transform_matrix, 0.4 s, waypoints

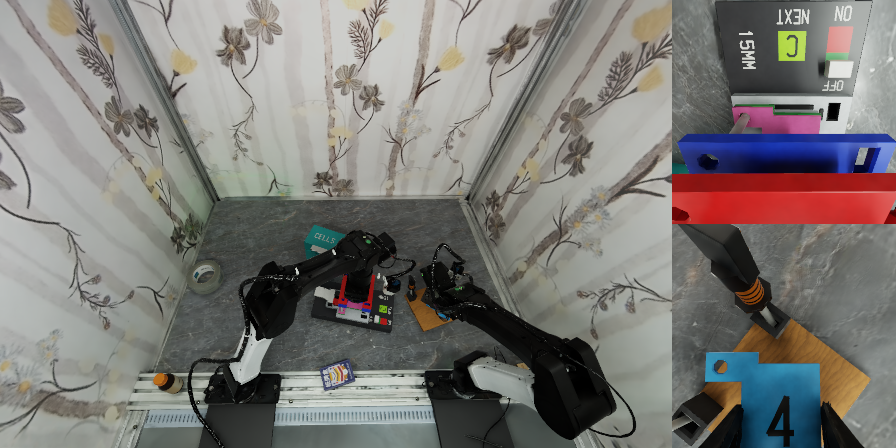R 233 -287 71, 42 -26 -87, -56 -83 -2, 54. L 242 -21 121, 1 0 -100, -98 20 -1, 60. Camera -130 52 908, 63 -1 -78, -2 -100 0
right matrix: 0.716 -0.561 0.416 0.233 -0.496 -0.828 -0.261 -0.287 0.491 -0.019 -0.871 0.071; gripper: 0.054
left matrix: -0.204 -0.979 0.008 0.242 -0.979 0.204 -0.001 -0.021 -0.001 -0.008 -1.000 0.121; gripper: 0.060

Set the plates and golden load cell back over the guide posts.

right matrix: 0.716 -0.560 0.417 0.233 -0.496 -0.829 -0.261 -0.287 0.491 -0.020 -0.871 0.071; gripper: 0.047
left matrix: -0.204 -0.979 -0.009 0.238 -0.979 0.204 0.017 -0.018 -0.014 0.012 -1.000 0.093; gripper: 0.056
